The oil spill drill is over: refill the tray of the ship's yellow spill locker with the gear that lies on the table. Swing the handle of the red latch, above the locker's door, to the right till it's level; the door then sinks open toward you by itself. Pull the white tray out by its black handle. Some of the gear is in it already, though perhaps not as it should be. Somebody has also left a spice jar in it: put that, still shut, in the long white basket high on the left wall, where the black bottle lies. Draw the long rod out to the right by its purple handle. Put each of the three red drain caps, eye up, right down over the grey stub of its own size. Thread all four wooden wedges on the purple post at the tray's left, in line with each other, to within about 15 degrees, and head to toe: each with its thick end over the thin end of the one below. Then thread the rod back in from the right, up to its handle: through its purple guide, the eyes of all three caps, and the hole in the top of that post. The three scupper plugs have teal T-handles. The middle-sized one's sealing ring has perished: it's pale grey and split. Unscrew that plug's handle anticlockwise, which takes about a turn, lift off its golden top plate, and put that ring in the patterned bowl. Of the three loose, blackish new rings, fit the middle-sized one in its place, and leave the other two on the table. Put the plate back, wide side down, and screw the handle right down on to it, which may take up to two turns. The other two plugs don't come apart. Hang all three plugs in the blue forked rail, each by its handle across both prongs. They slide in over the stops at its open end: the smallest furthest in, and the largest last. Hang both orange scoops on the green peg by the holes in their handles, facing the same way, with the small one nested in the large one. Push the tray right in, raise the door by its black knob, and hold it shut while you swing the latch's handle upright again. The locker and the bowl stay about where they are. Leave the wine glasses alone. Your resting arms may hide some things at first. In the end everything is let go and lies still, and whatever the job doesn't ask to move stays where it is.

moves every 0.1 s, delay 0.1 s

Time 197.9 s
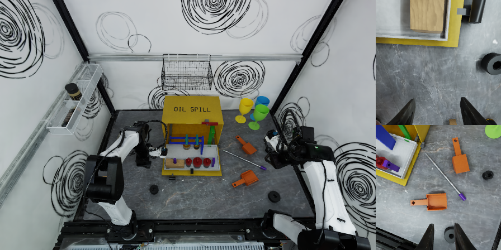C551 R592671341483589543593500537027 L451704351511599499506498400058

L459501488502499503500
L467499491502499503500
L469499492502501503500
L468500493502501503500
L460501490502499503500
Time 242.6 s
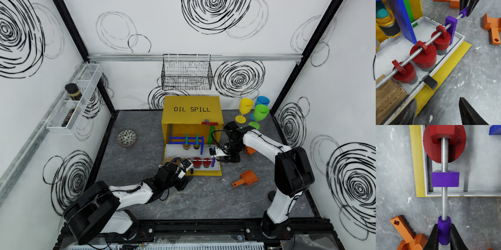C551 R553708356484599499500501600015 L503707337563558551563500423055

hold
hold
hold
hold
hold
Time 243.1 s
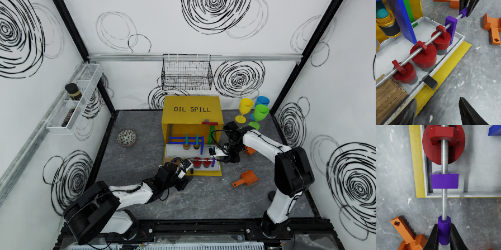C551 R552708356484599500501501600015 L503707337563558551563500423055

hold
R499500500
R497500500
R494500501
R492500501
R494500500
R494500500
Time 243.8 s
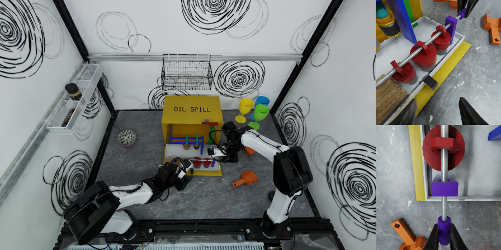C551 R551708356485599500500501600015 L503707337563558551563500423055

R493500500
R492500500
R491499500
R491499500
R491500500
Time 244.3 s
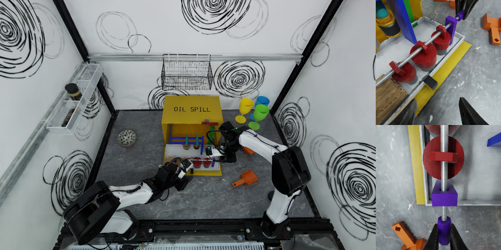C551 R548708356486599500501500600015 L503707337563558551563500423055

R490500500
R490500499
R490500499500501502500
R489500499
R488500499
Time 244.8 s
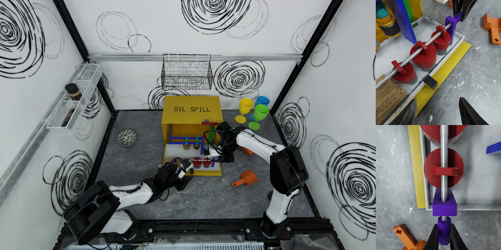C551 R546708356487599500501500600015 L503707337563558551563500423055

R489500500
R491500500
R492500499
R494501499
R495501499
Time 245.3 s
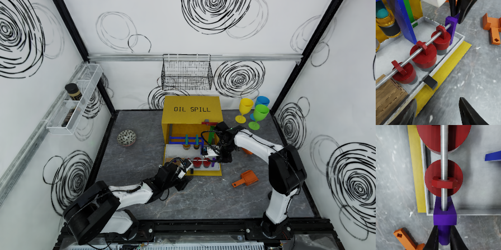C551 R543708356487599501501500600015 L503707337563558551563500423055

R496500500
R496500499
R496500499
R496500499
R496501499
R496500500
R497500500
R497500500
R497501499
R497501500
R498500500
R498500500
R498500500
R498500500
R499499500500500501490 L498498504499496500500
R500498500500500500490 L496496508498492501500
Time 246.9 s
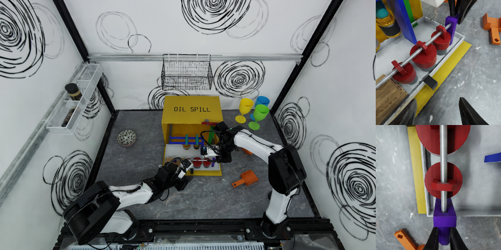C551 R543708356486599500502500600015 L503707337563558551563500423055

R500498500500500500523 L493491516497484502495
R500498500500500500523 L490486522496478503495
R502495499500499499517 L488481526495474503500
R509490498500499496500 L486479527495471504500
R513481495499498495500 L485477527495470504500
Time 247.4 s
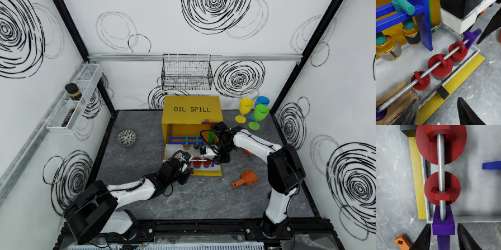C551 R540708356482598500503501600036 L503702344554559560575499434050

R517474491497498494500 L484478527495470504500
R522466493500504496500 L483482526494471505500
R526461496503510498500 L483485525494471505500
R535462493505516500500 L486487523494474505495
R542463491506521501500 L487488521495475504495
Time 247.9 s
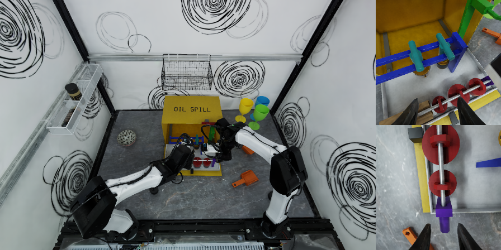C551 R542700356481598500507501600036 L502687358530560574593498465049

R547470485505524501500 L487492518496478504500
R548477482503525501500 L488494515497480504500
R546480482503525501500 L489498513497482504500
R545481482503525501500 L490500512497484503500
R544480482503525501500 L491503510498486503500
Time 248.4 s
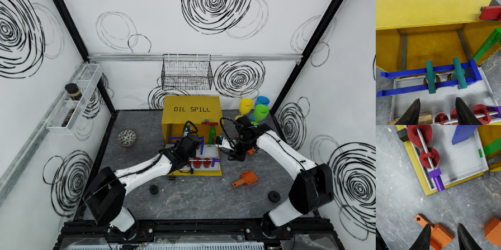C551 R556689353475596512538498593036 L502680367512561578599497487046

R544481482503525501500 L492505509498487503500
R544482482503525501500 L492507507498490503500
R544483480502525501500 L493508505498493503500
R543484479502524501500 L493506501498495503500
R542485479502524501500 L494504500499496503500
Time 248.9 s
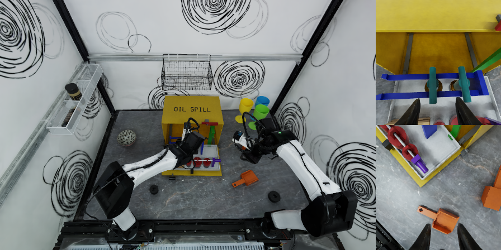C551 R568681349474593525564497577036 L502681371505562578600497497046

R540487479502522501500 L494503500499497503500
R537488480502520501500 L493503500499497503500
R526494483500514499500 L494503500499497503500
R523496484500512498500 L494503499499497503500
R522497485499511498500 L495503499499498503500
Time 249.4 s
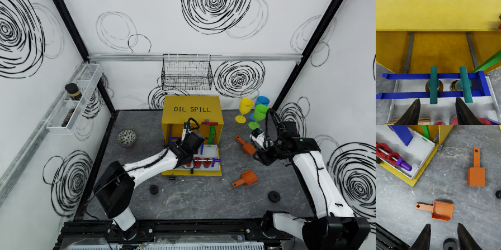C551 R581674346476590537584500555036 L502682371503562578600497498046

R520498486499509498500 L496502500499498502500
R520497486500509497500 L498501500
R518496486500508497500
R518496487501508497500
R515497488500506496500
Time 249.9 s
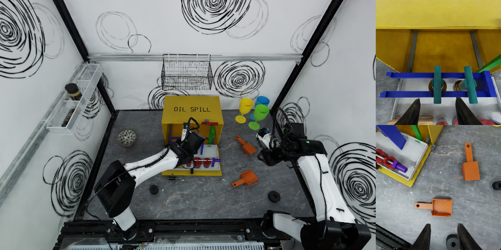C551 R586672344477589540589502546036 L501682371500563578600499500046

R514498488500505496500
R514498488500505496500
R516496488501506496500
R515496489501506496500
R514496490501505495500
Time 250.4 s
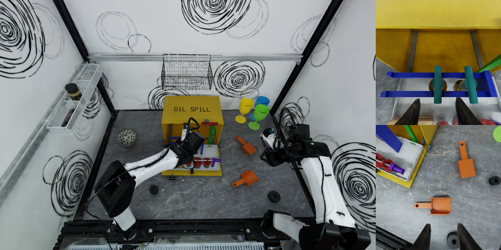C551 R589671343479588542592503540036 L501682371500563578600499500046

R512498490500504495500
R510498491500503495500
R510498491500502495500
R510498491501502495500
R509498491501501494500
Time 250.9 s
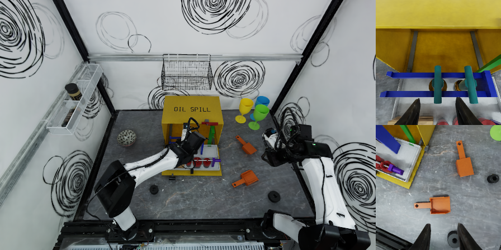C551 R590671343479588542593504538036 L501682371500563578600499500046

R509498492501501494500
R508500492500501494500
R507502495499501495500
R506504497498500497500
R504504498
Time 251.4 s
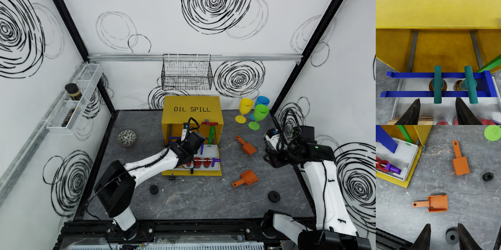C551 R591669341482588544593501536036 L501682371500563578600499500046

R502503499
R499502500
R499502500
R499502500
hold
hold
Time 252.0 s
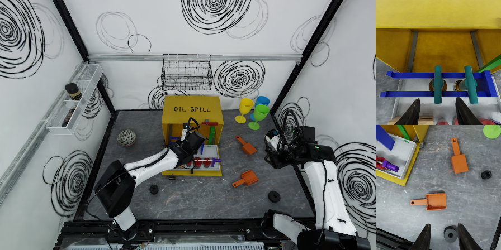C551 R592670341484589543593499536036 L501682371500563578600499500046

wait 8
L501501504501501500500
L501503508
L502507514502502499500
L502510517
L502510516
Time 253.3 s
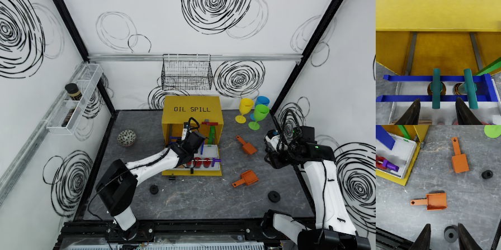C551 R592671341484589543593500536036 L501683373501562578600499500046

L502510513
L502507510
L501506509
L501506508
L501505506
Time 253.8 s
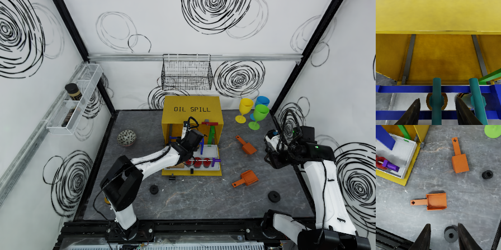C551 R592671341483589543593500536036 L501687378501562579600498500046

L500506505499501501500
L499507505
L499506504
L500503503
hold
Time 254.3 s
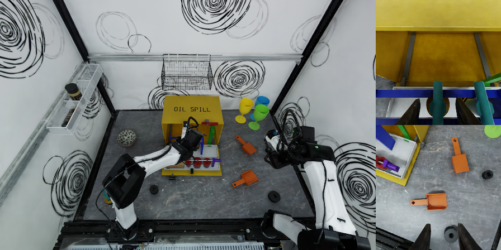C551 R592671341483589543593500536036 L500689379500562578600499501046

hold
hold
L501500501499501500464
L501500501499501500464
L500500501500501500483
L500501500500501500491
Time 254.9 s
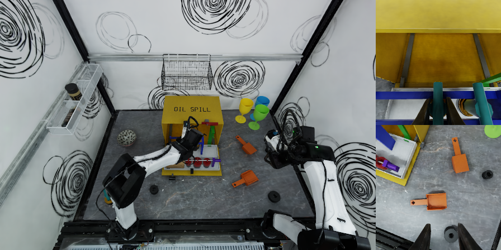C551 R592671341483589543593500536036 L501689380501562578600499500020

L499501500500500500491
L499501500500500500491
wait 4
L499498499
L498495498499500500490
L493490500
L487484501501501499490
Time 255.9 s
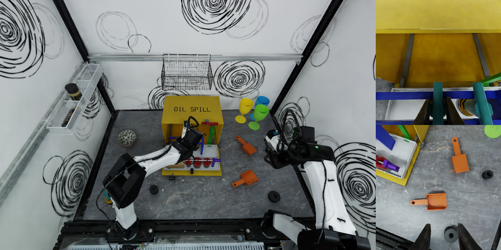C551 R592671341483589543593500536036 L501689380501562578600499499020

L475484500
L464485500
L457485500503499501490
L460485500504501500490
L465485500504502500490
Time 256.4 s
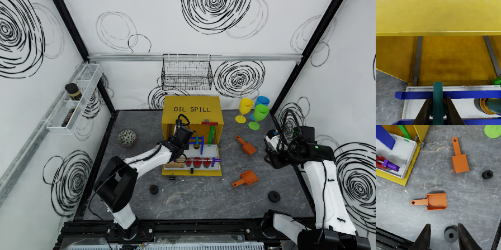C551 R592671341483589543593500536036 L489689380501565576600499499020

L468486499504502499490
L473486499504502499490
L470489499504500500490
L473489499504499501490
L471492499503498502490
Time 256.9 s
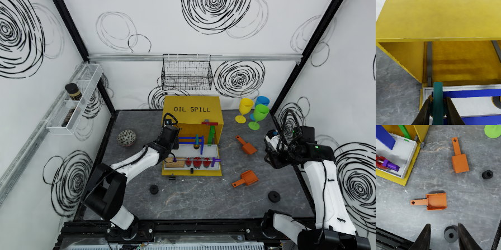C551 R592671341483589543593500536036 L478687380504564577600498497020

L475491491500499502490
L480487483499501501490
L483474470
L485466460501502500490
L494468454502504500490
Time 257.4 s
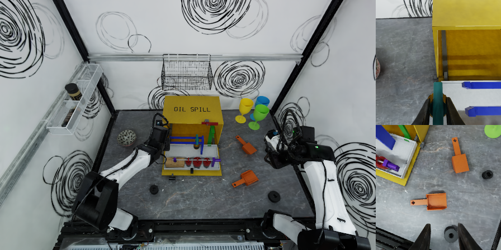C551 R592671341483589543593500536036 L467686375500566575600500499020

L501474453502505500490
L506486458501505500490
L512496459500506501490
L516500459501506500490
L516501461502505500490
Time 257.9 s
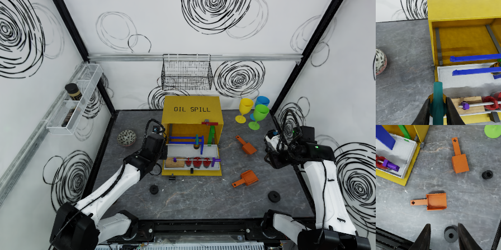C551 R592671341483589543593500536036 L469678360508564576600500490020

L517501464503504499490
L517502467503503498490
L516503470503502498490
L517504470503502498490
L518505471504502497490
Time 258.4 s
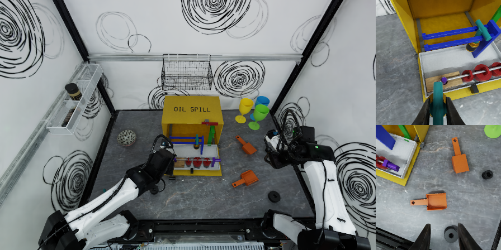C551 R592671341483589543593500536036 L479681346517565574598499478019

L520506470504503497490
L521507471504503496490
L523505474504502496490
L524504476504502495490
L517500486505500495490
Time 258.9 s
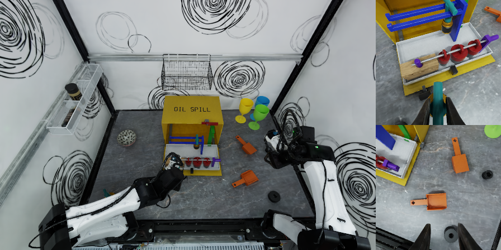C551 R592671341483589543593500536036 L491688331527566570593499464019

L517504487504500495490
L520506485504501495490
L522507483504503496490
L526510481504504495490
L525510484504503495490
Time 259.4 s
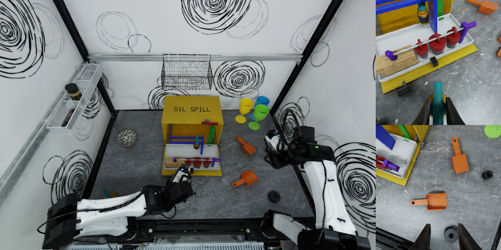C551 R592671341483589543593500536036 L500693322535565567589499455019

L519505490504501495490
L517504493504500495490
L515503496504499494490
L514504496504499495490
L508506498504499496490
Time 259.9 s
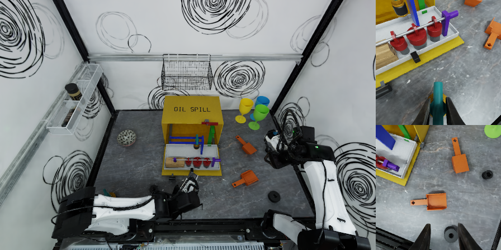C551 R592671341483589543593500536036 L507699317540565565586498449019

L504504501504498496490
L501504502504497497490
L501503502504497497490
L501500502504497497490
L499500502503497498490
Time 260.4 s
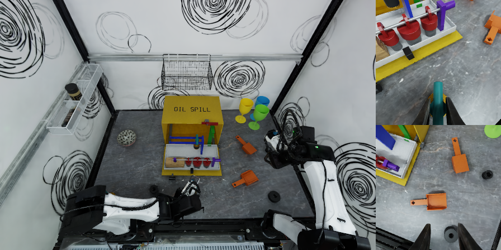C551 R592671341483589543593500536036 L509705315541565564585498448019

L497500502503497499490
L495502502503497500490
L494502501503497500490
L495500502503497500490
L495500501503497500490
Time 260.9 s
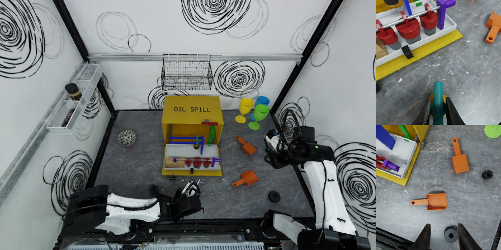C551 R592671341483589543593500536036 L509706315541565564585498448019

L495500501503497501490
L495500501503497501490
L495500501502497501490
L495500501
L495501501
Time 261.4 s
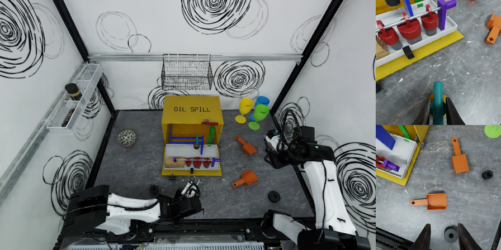C551 R592671341483589543593500536036 L509706315540564565586498449019

L496501501
L497500500
L499500500
hold
hold
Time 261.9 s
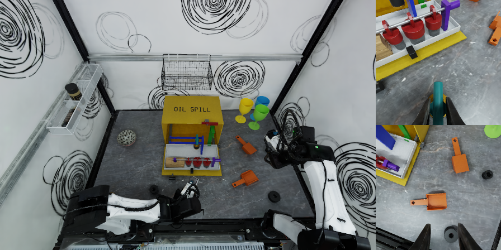C551 R592671341483589543593500536036 L508706316539564567587499450019

hold
R493502498498503502500 L500500499500501500524
R487504496496507504500 L500500500500501500524
R477509492492512507509 L497499497500501501517
R471513488489516509509 L494498495
R466515486487520509512 L488495490500499503500
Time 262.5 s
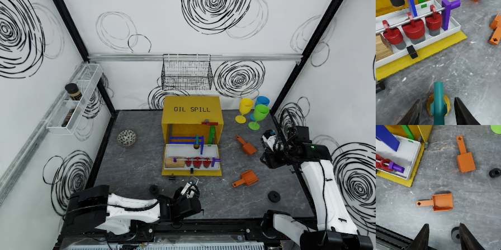C551 R587672340481590539594506533042 L508705315538564567587500450042

R465514486486522509508 L482493487499498504500
R474511488488520506500 L482495489499497504500
R476512489488520505509 L479493490498497506500
R473515489487520504508 L477491490498498508500
R469516488487518503500 L477488488498500509500
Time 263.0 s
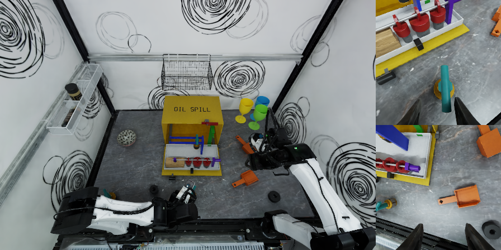C551 R572676336477593529597519516058 L502704311535566566587504450042

R467516489487519502509 L472486495496499511500
R467515490488519501509 L467486503494498514500
R466515491488520500505 L463487507492497516500
R479510495492516499500 L473492504492499513500
R479508496494516498510 L473493502491501512500
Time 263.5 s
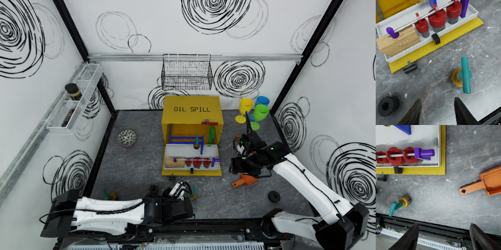C551 R555683329477596515597524498068 L492697311524572565588513454042

R474507495495516498510 L471492503489502511500
R465509492493516497505 L468486507487501510500
R475505497496514498500 L479488502490502507500
R476503499497515497509 L480489501489505506500
R473504497497515496509 L477490501488506505500
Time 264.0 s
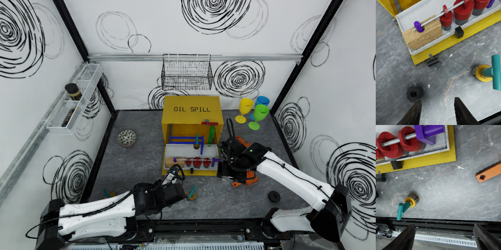C551 R544688325480598506597520485077 L481693316513579560589517457042

R464507494495515495505 L472484507487504504500
R476505496497512496500 L484486502490505502500
R478505497498513495500 L485487502490507501500
R476504496499513494500 L481487504490507500500
R471506494498512492500 L476483509491504498500
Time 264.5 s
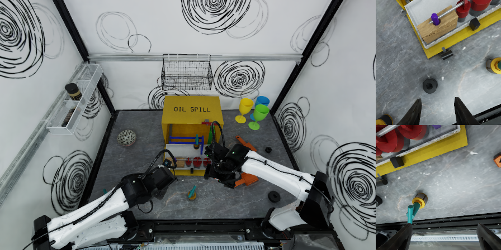C551 R533691322485599501595515471085 L471688319509586551588517456042

R473509493498511492500 L478479510492506496500
R476508494499512492500 L479480509493508494500
R481505496500511492500 L482482508494508494500
R482505496501510492500 L483483509495508494500
R485505496501510491500 L483482511496508493500
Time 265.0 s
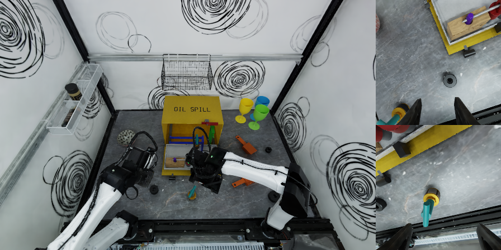C551 R518696318490599498592508461085 L455681326506590544592512463042

R489505496501509491500 L485483512498506493500
R488505496502508491500 L483483514499505492500
R489505496502508491500 L485483513500506492500
R494503497502506492500 L490484511502505492500
R497503498502505493500 L494484511503506493500
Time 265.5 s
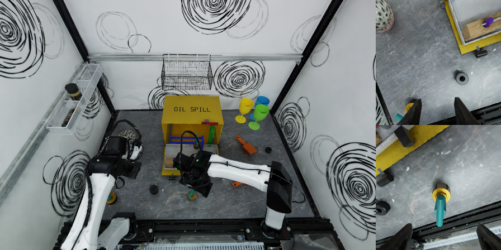C551 R509698315494600498588504454085 L442676331508591541594506468042

R501502499502504493500 L496486510503506493500
R500501500502503494500 L494486511503504493500
R502501500502501494500 L494487510504503493500
R505501501502501494500 L498489509504504494500
R507500501502501494500 L500489508504504494500
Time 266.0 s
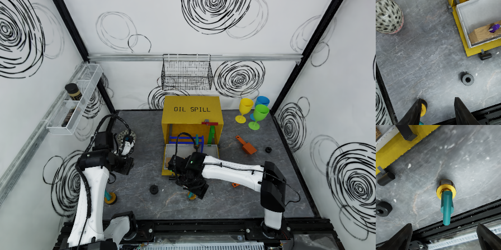C551 R505699315495600498587503451085 L436673334510590541595504469042

R507500501502501494500 L501489509503504494500
R507500501502500494500 L501490508503503494500
R507500501502500495500 L501490508503502495500
R506500501502500495500 L501491507504502495500
R505500501502500497500 L502491507504502495500
